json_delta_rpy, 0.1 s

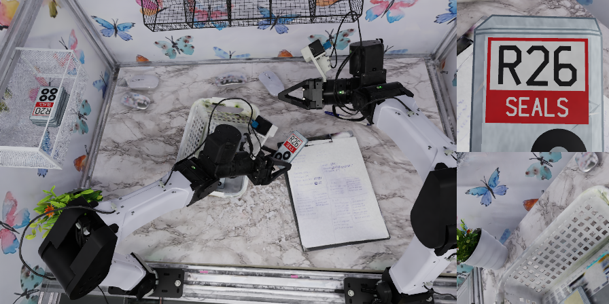R 422 -56 256, 12 96 -25, 62 -27 -74, 36. L 289 -43 170, 28 -84 -46, -74 -49 45, 57. Camera 0 -5 854, 41 12 -90, 5 -99 -11

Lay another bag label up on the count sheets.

{"right": {"position": {"x": 4.8, "y": -19.5, "z": -9.1}, "rotation": {"roll": -5.5, "pitch": -1.3, "yaw": 1.3}}, "left": {"position": {"x": -7.1, "y": -18.1, "z": -15.8}, "rotation": {"roll": 6.9, "pitch": -1.3, "yaw": -3.5}, "grip": 0.49}}
